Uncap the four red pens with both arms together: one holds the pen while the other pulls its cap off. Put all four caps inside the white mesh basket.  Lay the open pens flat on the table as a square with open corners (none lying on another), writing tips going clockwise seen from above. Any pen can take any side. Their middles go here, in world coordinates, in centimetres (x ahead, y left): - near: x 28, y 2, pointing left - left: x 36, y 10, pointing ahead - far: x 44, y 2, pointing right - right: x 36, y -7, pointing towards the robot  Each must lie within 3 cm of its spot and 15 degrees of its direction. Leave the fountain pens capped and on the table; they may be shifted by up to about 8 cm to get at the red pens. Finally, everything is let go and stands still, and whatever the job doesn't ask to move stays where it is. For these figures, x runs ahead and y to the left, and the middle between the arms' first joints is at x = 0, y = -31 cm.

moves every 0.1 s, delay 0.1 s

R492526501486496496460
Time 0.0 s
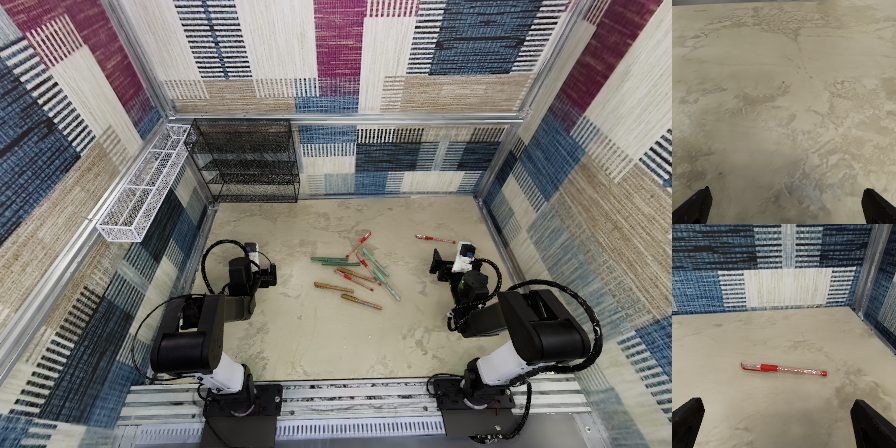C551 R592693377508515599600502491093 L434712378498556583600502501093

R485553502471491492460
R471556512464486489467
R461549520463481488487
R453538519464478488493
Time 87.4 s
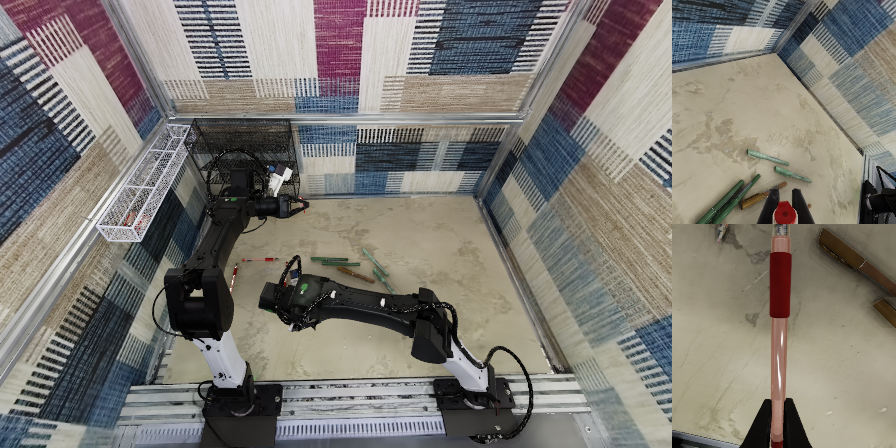C551 R479697329491596525594500534008 L473654396584538539554441441009

R468506503478487520492 L408448512514464524492
R467503501480484521492 L411444500513465525492
R466500500482483523492 L412445493512465525492
R467496502484482524492 L411449485509465524492
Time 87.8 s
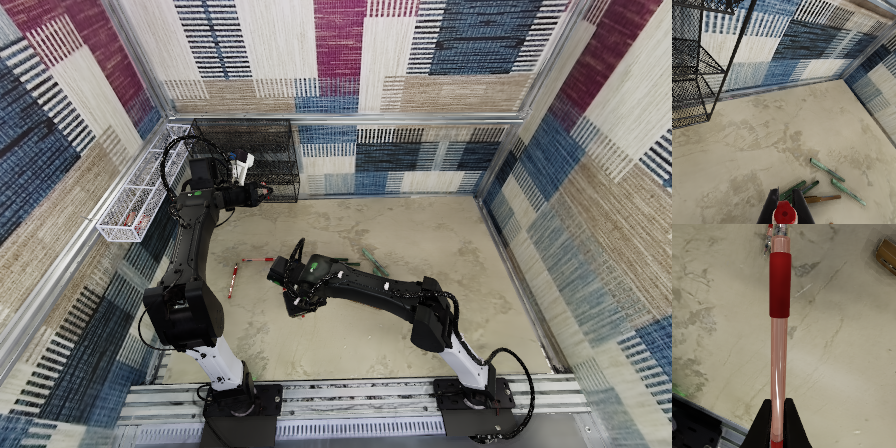C551 R472697334471595507589524539008 L447642400557547567582460459009

R468493505485482525492 L410451479507464524492
R470488507487481526492 L412451471506464523492
R472486508489481528492 L415450464506464523492
R473483509491480529492 L418449455505465523492
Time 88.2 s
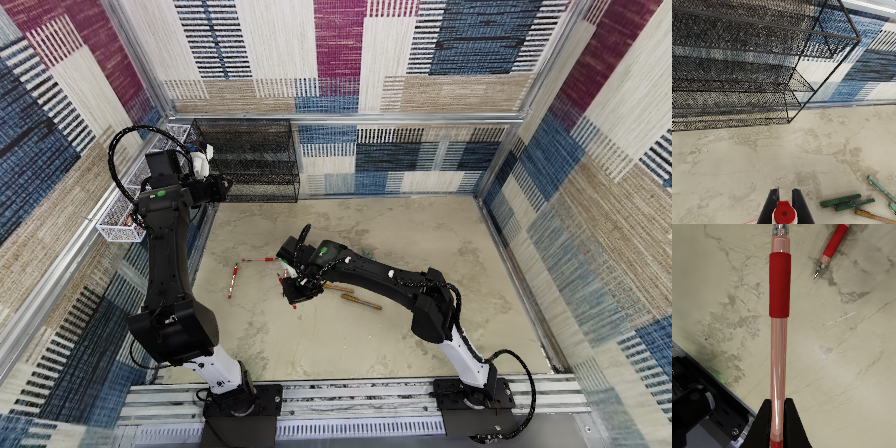C551 R466693339451587493576547545008 L422633395523552582597477487009

R475481508493480529492 L420447450504465523492
R479477509495480530492 L424448444503465522492
R482476510496480530492 L428451439501465522492
R488479511498482527492 L433460440498469518492
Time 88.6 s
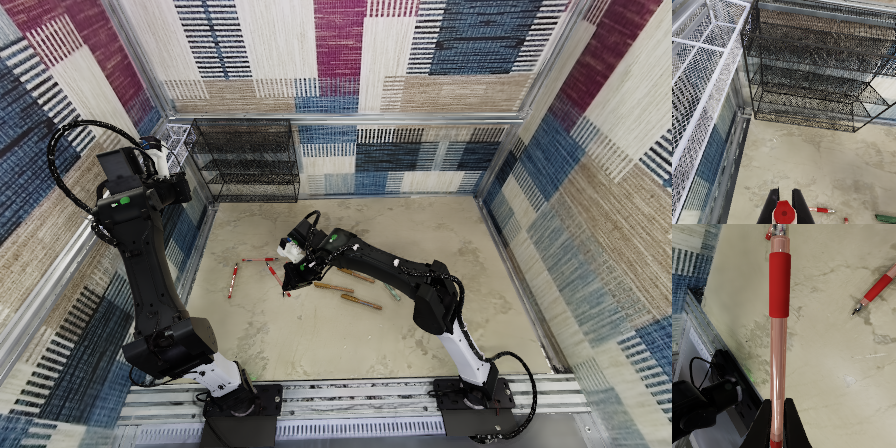C551 R462687345433572482557565551008 L399622382488553584598495518009

R493480513499484524492 L437465443497473515492
R496489510499488518492 L438490461492479509492
R497495507499491513492 L438517479486483503492
R496500501499492509492 L452537495483488497492
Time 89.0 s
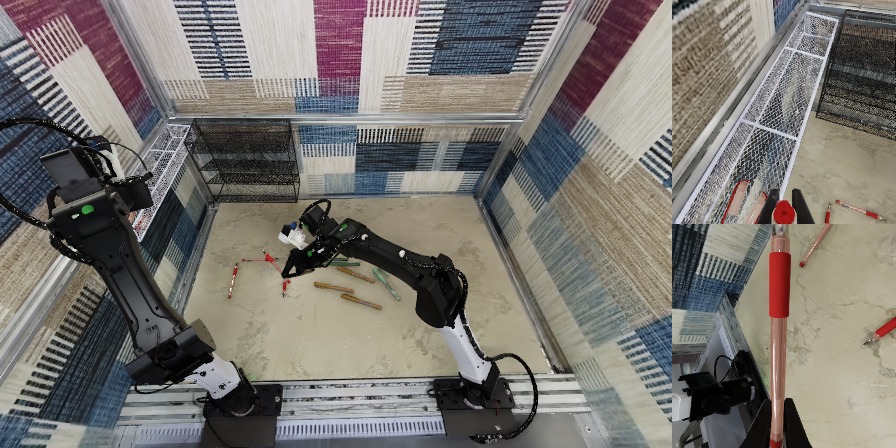C551 R463681352424561478542573554008 L381615370466554577592505538009

R495503496498493507492 L467543499482492495492
R494505494498493505492 L483527496488494498492
R494505495498494505492 L488507494494496502492
R495506495498494505492 L491492493499496505492
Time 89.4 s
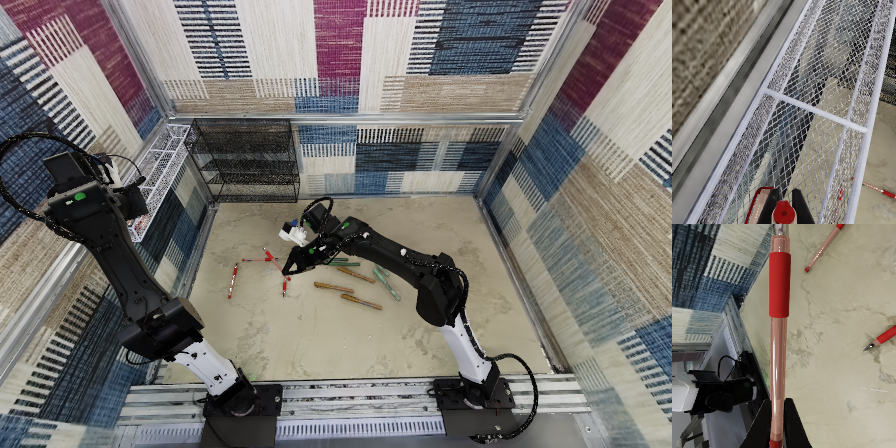C551 R462681352423559477540573555008 L374631372469569565592503540009

R495506495498495504492 L491491493499496505492
R496506496498495504492 L491491494500496505514
R497505498499497502492 L491491494500496505512
R498503499 L491491494500496505510
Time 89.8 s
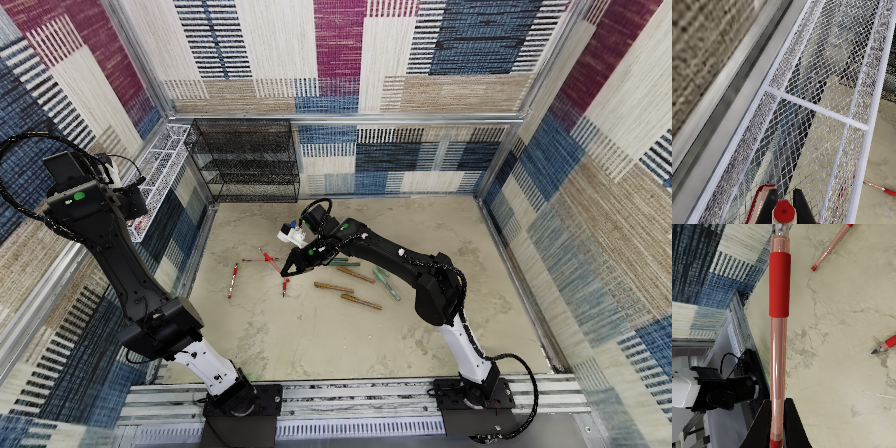C551 R461682351422557473536575555008 L373630372468569565591504541020

L493492495500496504500
L494493496500497504500
L495494497501498504500
L496496499501498503500
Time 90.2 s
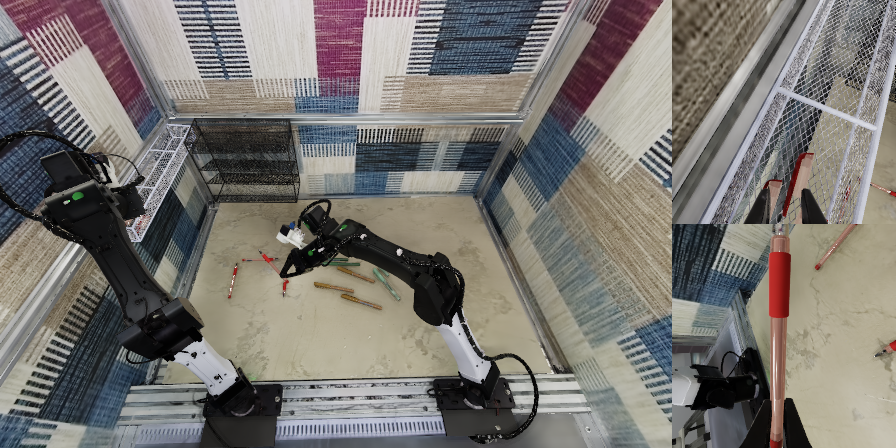C551 R461682351422556473534576556008 L373630371466569563590506542020

L497496499
L501483500507498502500
L504471500512498501500
L525470501514496494518
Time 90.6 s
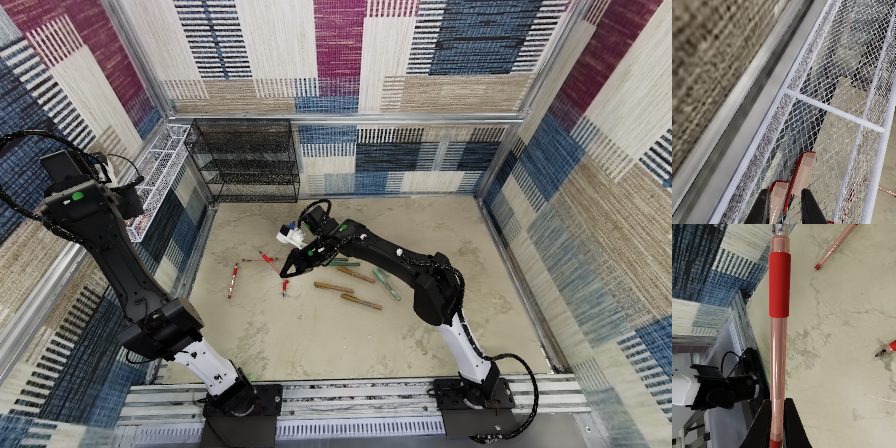C551 R461682351422556473534576556008 L372629371464568564590507544020

L546470501514494487518
L567482509511496480509
L579498515507498474500
L580518512501497471500
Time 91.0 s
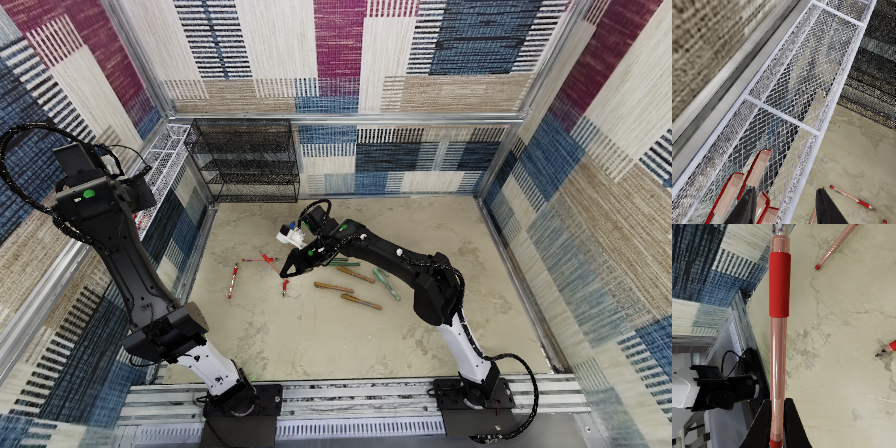C551 R461682351422556473534576556008 L388623375472566570589490544037

L576532508496495469500
L574542500491494469500
L572543495489493470500
L568546485487492473500
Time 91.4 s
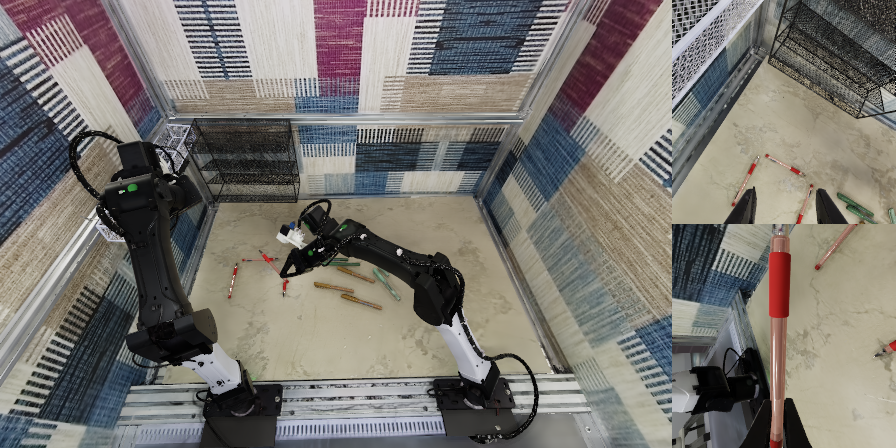C551 R461682351422556473534576556008 L413635379493576564583469546037

L566547478486492474500
L561550470485492477500
L556550468485493480500
L547547467486494484500
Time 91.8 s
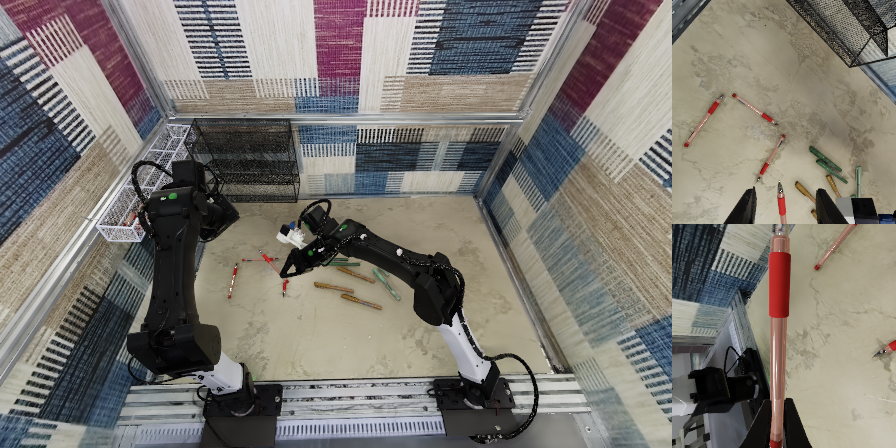C551 R461682351422556473535575556008 L433653371508587548574463556037

L540543468488495487500
L529531474491497491500
L521522478493498493500
L513510487496499495500
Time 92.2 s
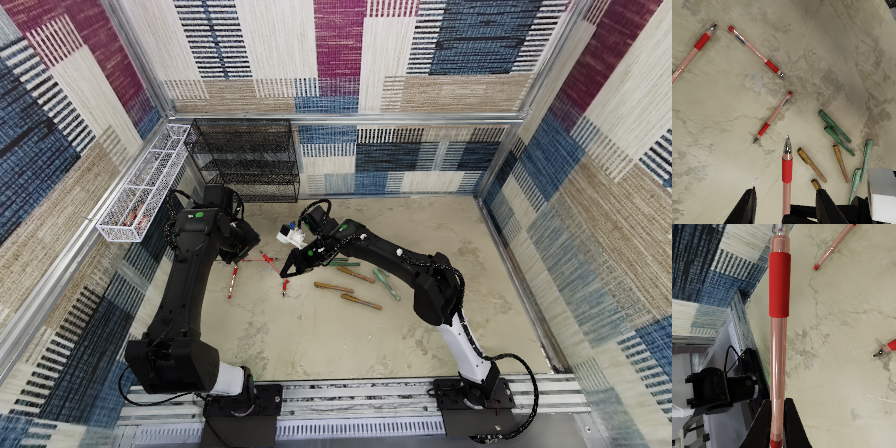C551 R461682351422556473535575556008 L442666362513592538570464562037

L508505491498499496500
L507502493498499496500
L506502493498499496500
L506502492498500496500
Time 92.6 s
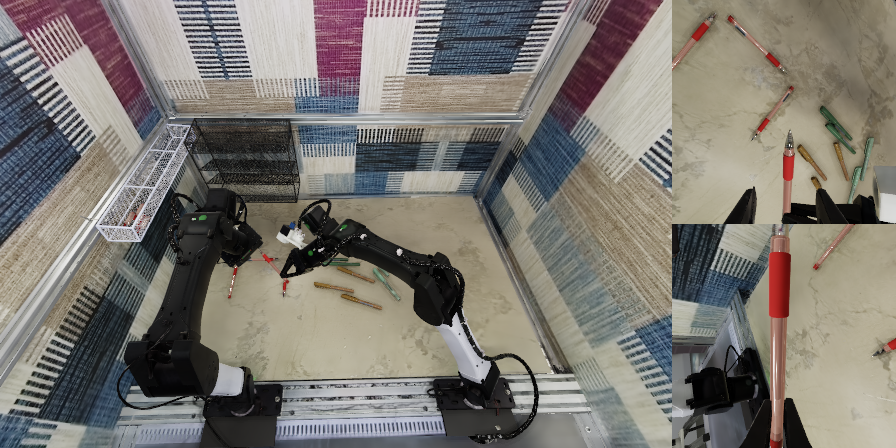C551 R461682351422556473535575556008 L443667362514592537569464563037

L506502492498500497500
L505502493498500497500
L504501495
L503502496
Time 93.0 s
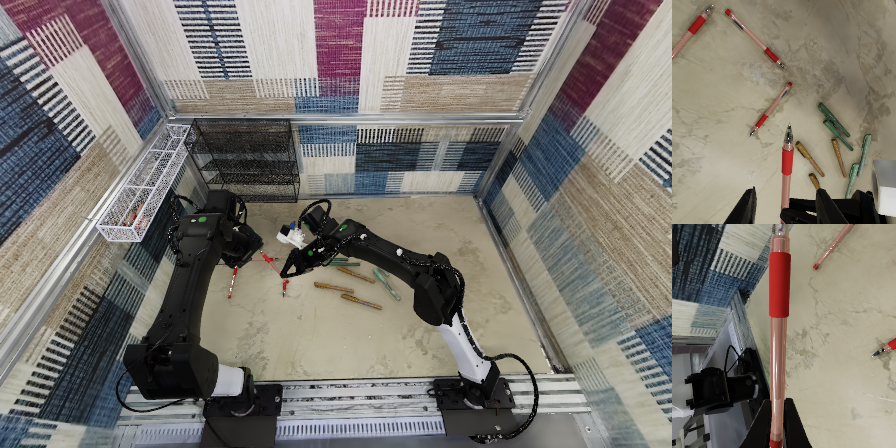C551 R461682351422556473535575556008 L444667361516591537568462563037

L502502496
L501502496
L500501497
hold
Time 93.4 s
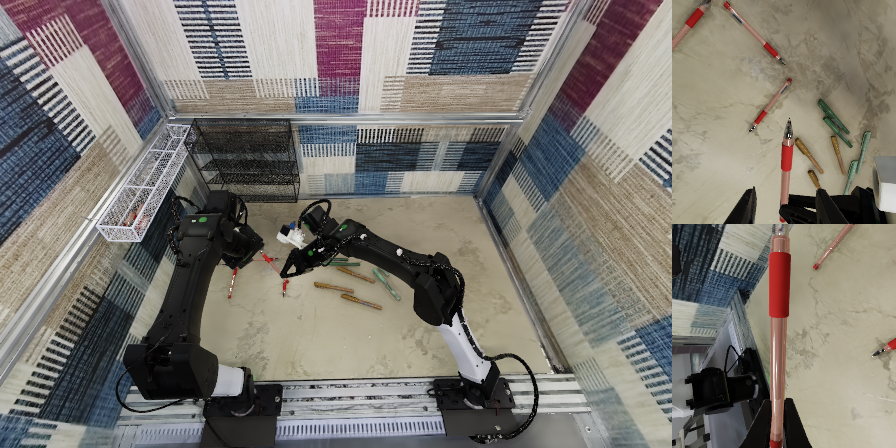C551 R461682351422556473535575556008 L445667360517592536568463563037

hold
hold
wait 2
L503506511503501500500
L507511520506502500500
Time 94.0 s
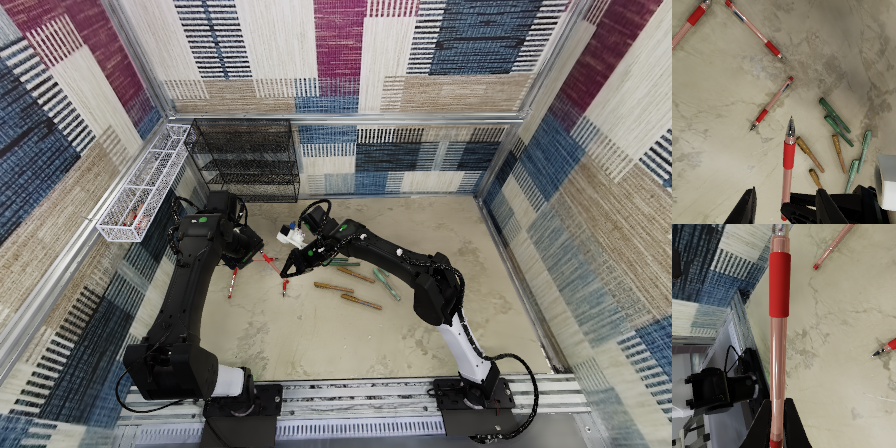C551 R461682351422556473535575556008 L445667360517592535568463563037

L511525521503504500500
L514535519500504500500
L511535517
L508532515499501500500
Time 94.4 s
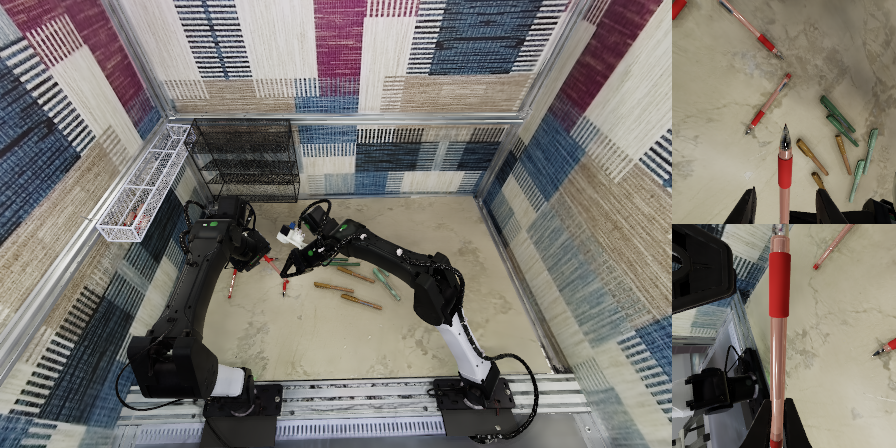C551 R461682351422556473535575556008 L449677362519593533571464560037

L504524512499500500500
L502519509499500500500
L501514508
L500510507
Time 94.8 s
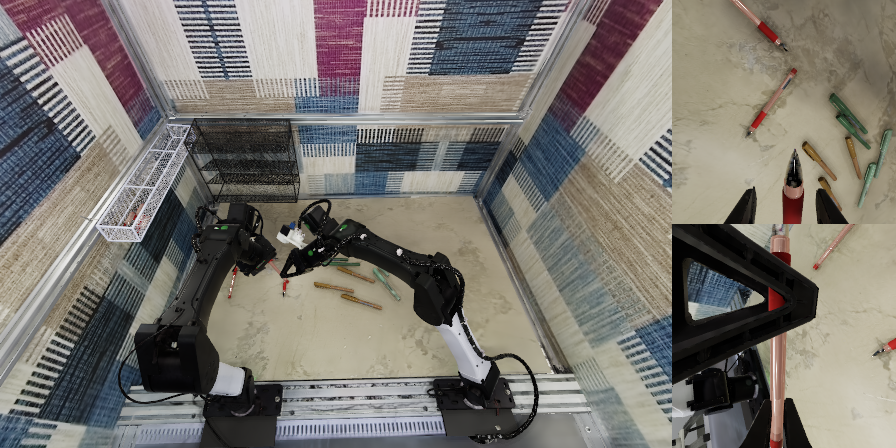C551 R461682351422556473535575556008 L450683362519593531571465561037

L500506508500500501462
L500506508500500501462
L500506507499500501484
L498507505499499502491
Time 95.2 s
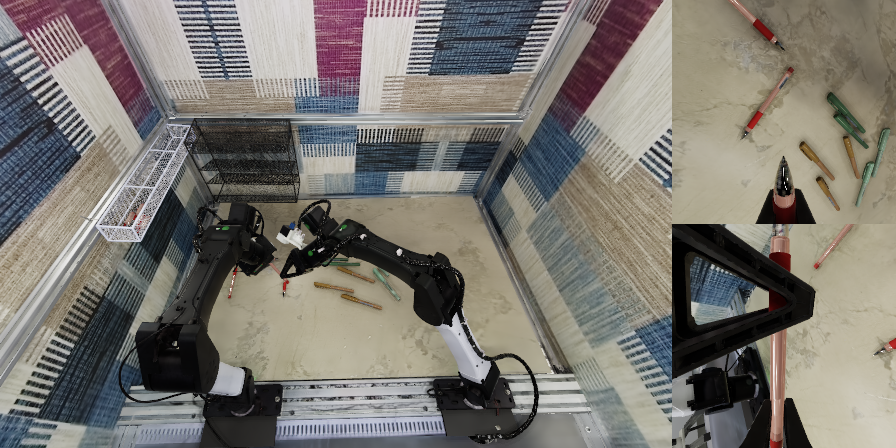C551 R461683351422556473535575555008 L451683363521593532571463560009

L497506504499499502491
R499497499 L496504503499499502491
R498497498 L495504502
R498497498 L495503502
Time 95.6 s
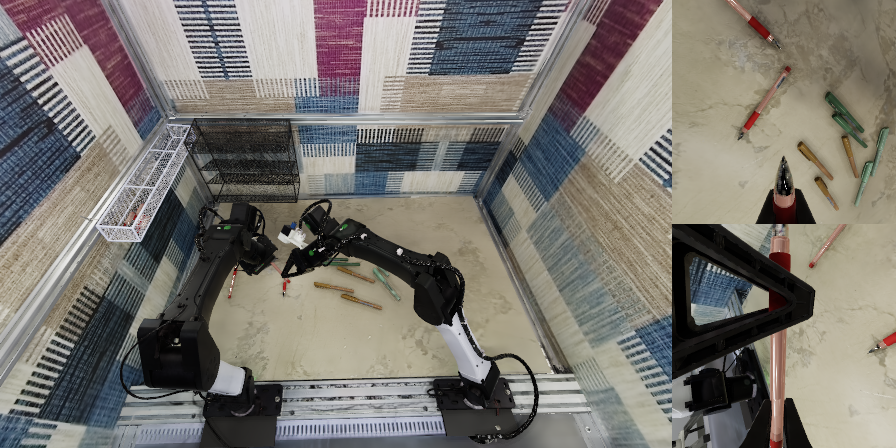C551 R462683351423558473537575555008 L452684364522593531571463560009

R498496498501499502522 L494497501501498502491
R498495499501498503522 L493490500503498502491
R508490504503498502518 L494490500503498501491
R520487508505498500500 L499489500503500499491
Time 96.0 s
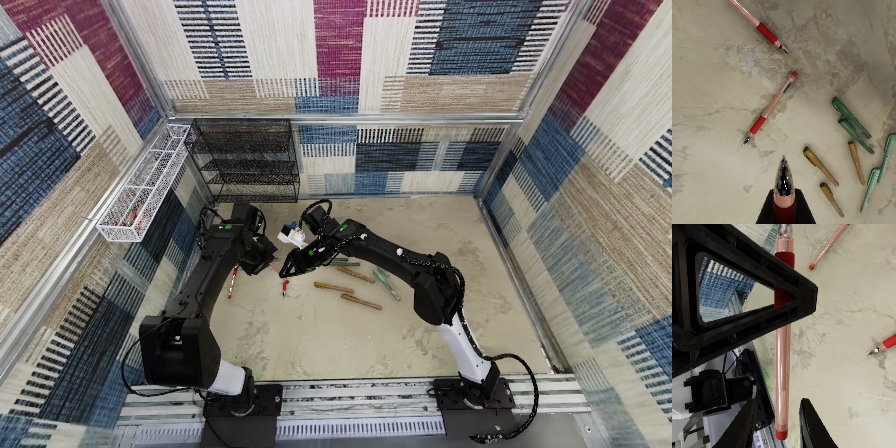C551 R461683352422556473535575556028 L450685364517594531572467561009

R540478524514503499509 L495494498500492497491
R557470539521508499508 L490500496497485496491
R573471544525513497505 L481511491493476495491
R579475545527516495500 L474521487489471495491
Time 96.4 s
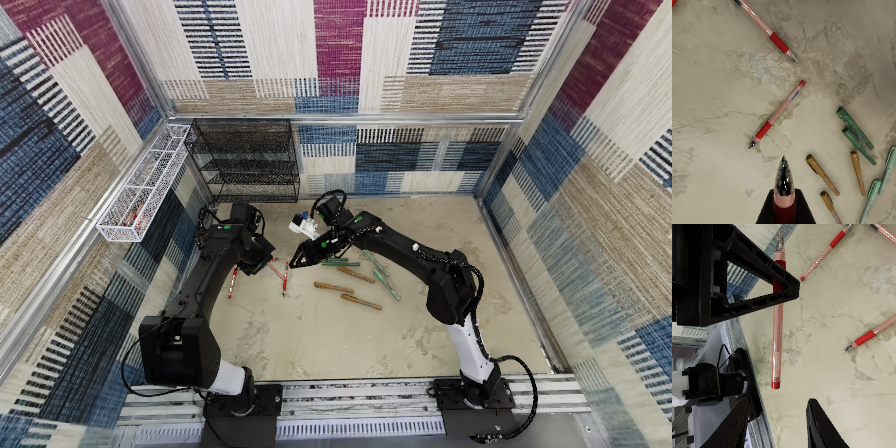C551 R476673360419558487537567565036 L446685364513594531565468569009

R573487533523515493500 L470531480485467495491
R565496525519514492500 L469535478484466495491
R548504515512511492500 L470535475485465495491
R535508509507508493500 L471534474486464496491
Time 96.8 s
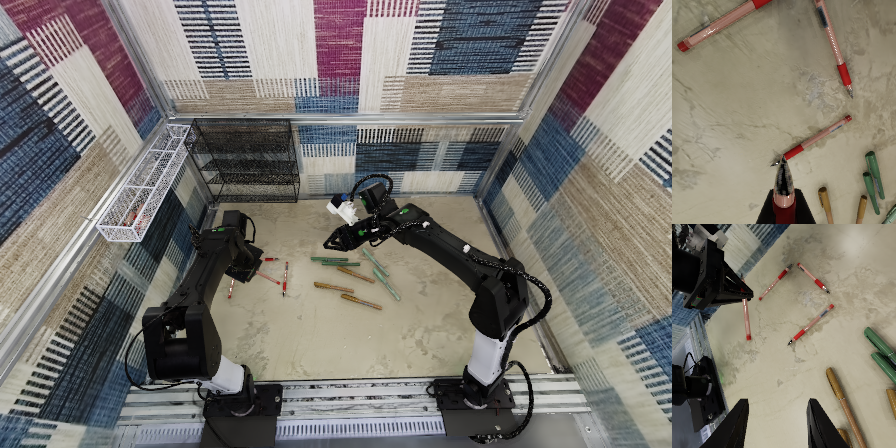C551 R498666367421560510548551571037 L434697359505598518537481591009

R520509507504505494500 L473535477489466497491
R511511506502504495500 L474537482492469497491
R507511505500503496500 L482540484494477497491
R506511504500503496500 L490542485495485497491
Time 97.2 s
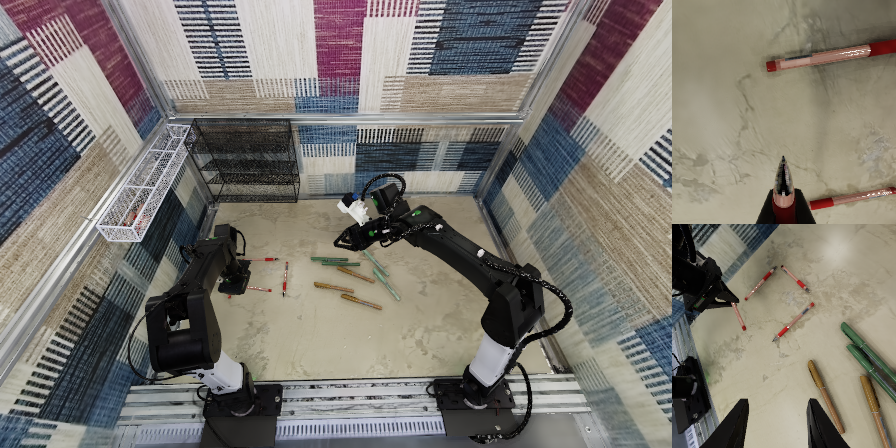C551 R501666368422561514551548572037 L424710352500600506507494600009

R505510504500503496500 L498535489497492496491
R505510504500503496500 L502528494499495496491
R505508503499502497500 L504519495500497496491
R503506502 L506515492498497496491
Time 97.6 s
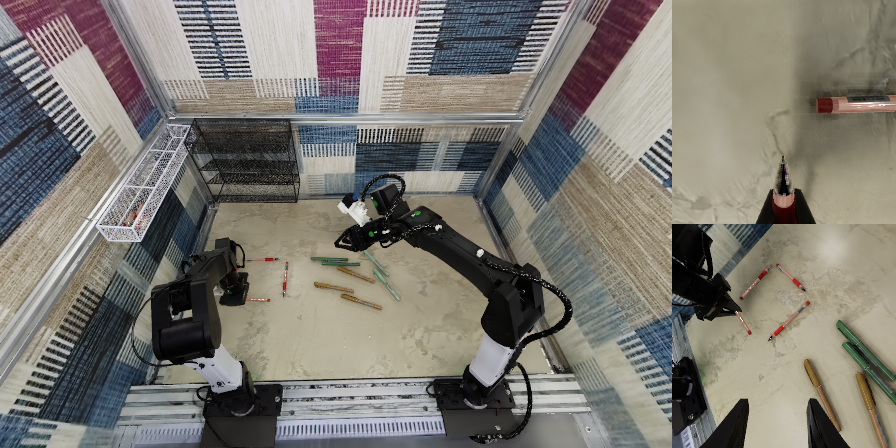C551 R502667369424563516553547571037 L423721349500600501501499600009

R502505501 L506510491498498496491
R501504500 L506506492498498496491
R501504499 L506503493499498496491
R501504499 L506502494499498496491
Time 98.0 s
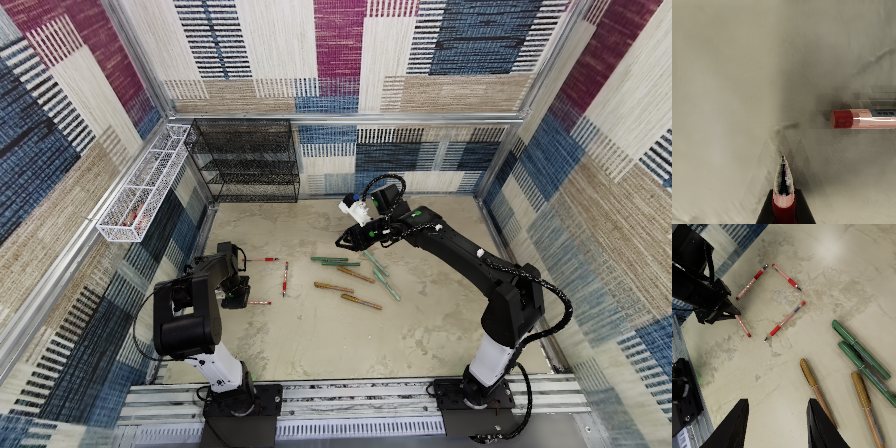C551 R503667369424563516554546571037 L423724348500600500500500600009

R501504499 L506498495500498496514
R500503499 L505494496501499496507
R500503499 L505490497503499497529
R499503499 L505486499504499497521
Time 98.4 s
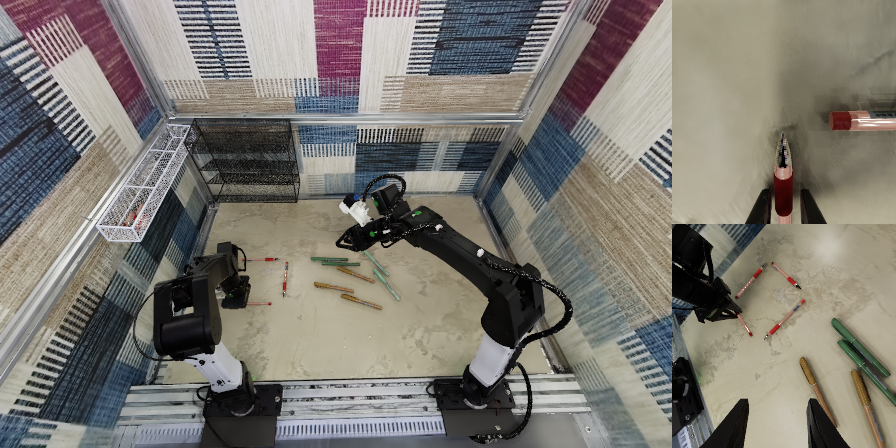C551 R503667369425564516554546570037 L423724348500600500500500600027

R499502500 L504478502508499498512
R499502500 L504472504510499498500
R499502500 L509467482497498495500
R499502500 L514465458482496492500
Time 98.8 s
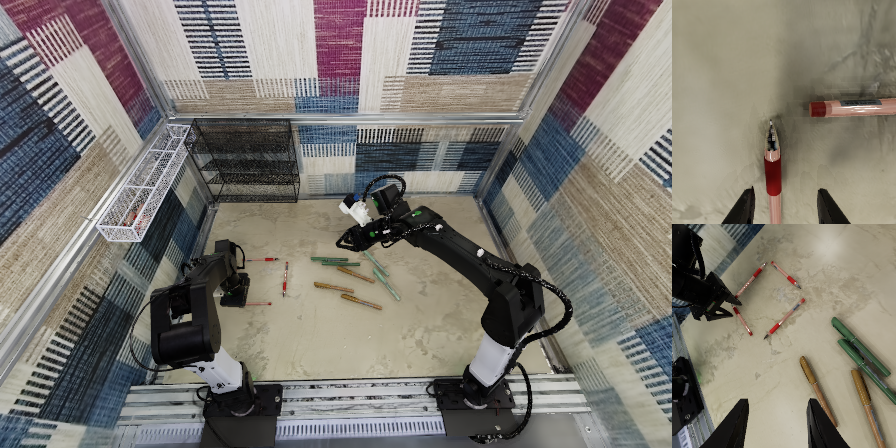C551 R503667369425564516554546570037 L423718350499600508500492600039

R499502500 L515455474482496492500
R499502500 L514443498488496494500
L514444519496498495500
L516451525499500496500
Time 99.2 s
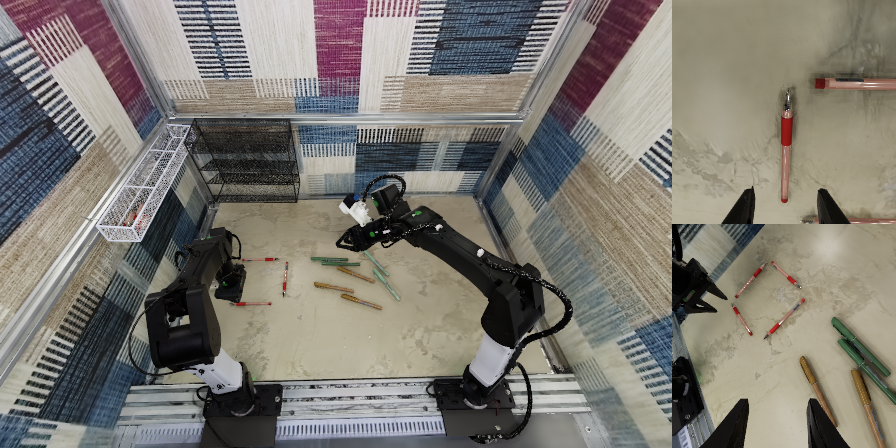C551 R503668369425564516554546570037 L423703353500600500498500600039

L517467515498500496500
L515476510499500496500
L512486500498500496500
L509491495497499495500
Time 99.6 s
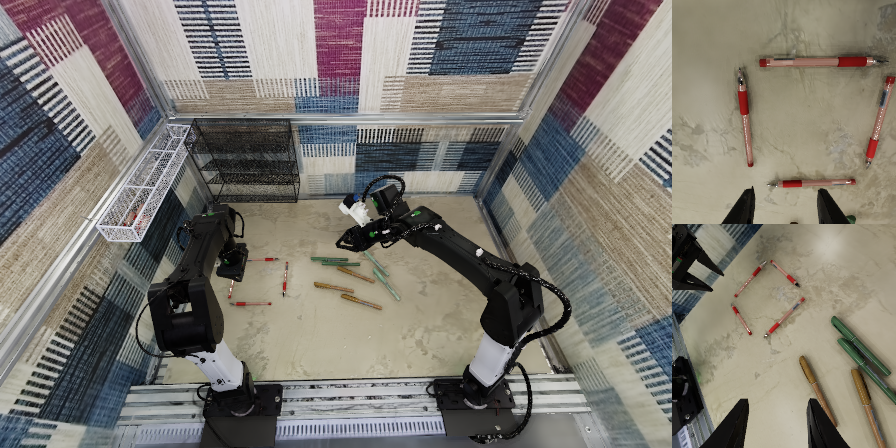C551 R503668369425564516554546570037 L426695360500600502499498600039

L508494493497499495500
L508494493498499496500
L508494494499499496500
L508493495499499496500
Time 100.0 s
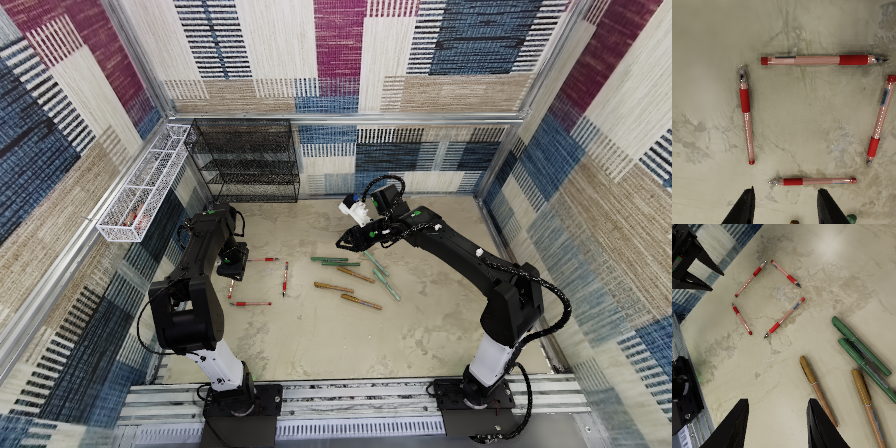C551 R503668369425564515554547570037 L426695359500600500499500600039

L507493496500500496500
L507494498501500496500
L505496498501500497500
L504496499
